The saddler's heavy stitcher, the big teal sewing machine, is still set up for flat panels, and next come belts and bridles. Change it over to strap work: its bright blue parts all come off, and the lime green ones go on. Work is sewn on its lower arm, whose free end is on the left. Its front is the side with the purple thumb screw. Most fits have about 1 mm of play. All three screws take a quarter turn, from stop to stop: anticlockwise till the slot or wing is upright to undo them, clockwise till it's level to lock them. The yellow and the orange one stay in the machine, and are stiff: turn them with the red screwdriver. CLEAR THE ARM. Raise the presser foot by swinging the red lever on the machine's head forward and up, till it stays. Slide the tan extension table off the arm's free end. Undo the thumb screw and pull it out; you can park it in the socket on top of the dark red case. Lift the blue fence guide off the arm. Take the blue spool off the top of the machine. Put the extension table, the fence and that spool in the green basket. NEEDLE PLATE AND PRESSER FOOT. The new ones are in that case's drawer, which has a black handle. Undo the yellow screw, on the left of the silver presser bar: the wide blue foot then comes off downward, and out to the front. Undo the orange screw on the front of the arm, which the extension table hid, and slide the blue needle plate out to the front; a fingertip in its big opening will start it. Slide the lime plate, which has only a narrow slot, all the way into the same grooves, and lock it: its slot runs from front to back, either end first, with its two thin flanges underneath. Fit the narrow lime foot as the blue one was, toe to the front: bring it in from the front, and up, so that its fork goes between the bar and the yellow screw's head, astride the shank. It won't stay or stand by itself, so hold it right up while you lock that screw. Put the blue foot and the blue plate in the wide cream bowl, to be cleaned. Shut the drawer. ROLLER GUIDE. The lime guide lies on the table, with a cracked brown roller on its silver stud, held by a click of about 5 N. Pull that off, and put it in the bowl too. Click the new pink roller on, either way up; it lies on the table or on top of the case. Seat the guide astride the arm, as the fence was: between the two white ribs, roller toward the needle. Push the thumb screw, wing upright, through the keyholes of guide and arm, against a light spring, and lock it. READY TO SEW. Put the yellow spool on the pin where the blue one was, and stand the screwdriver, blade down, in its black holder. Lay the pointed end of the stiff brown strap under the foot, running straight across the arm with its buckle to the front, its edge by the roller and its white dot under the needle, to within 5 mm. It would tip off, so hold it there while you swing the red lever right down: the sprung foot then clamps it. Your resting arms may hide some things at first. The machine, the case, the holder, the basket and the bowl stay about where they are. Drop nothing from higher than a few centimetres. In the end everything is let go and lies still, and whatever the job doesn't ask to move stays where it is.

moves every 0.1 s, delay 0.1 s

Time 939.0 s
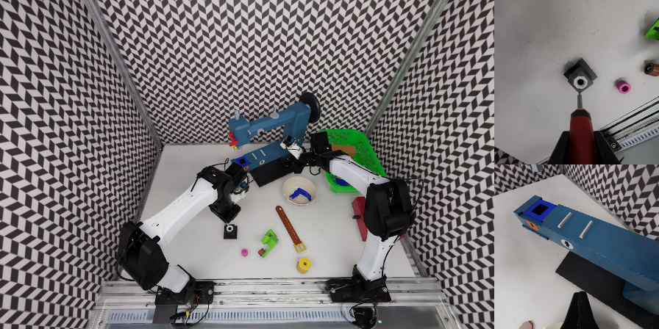C551 R530677398431559541552500586000 L473682334500600503575502434022

L501508501497499500490
L501506502497499500490
L501506501497499500490
L500506501497499500490
L500505501497499500490
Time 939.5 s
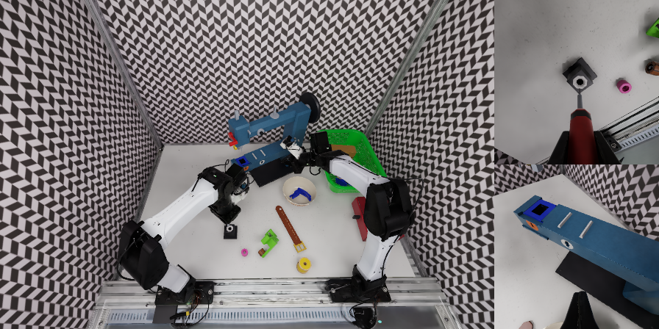C551 R530677398431559541552500586000 L473684334500600502575501434022

L500503501
hold
hold
hold
hold
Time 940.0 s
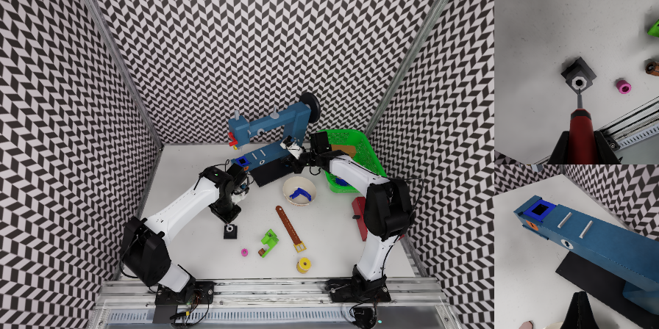C551 R530677398431559541552500586000 L473685334500600500576500435022

L500503501
L501506501
L501508501
L501510501
L502510502
L502510503
L502508502
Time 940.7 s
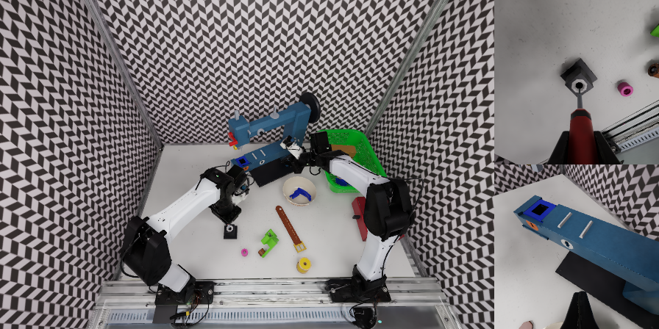C551 R530677398431559541552500586000 L474688334500600499576500435022

L501505501
L500503501
L500502500
hold
hold
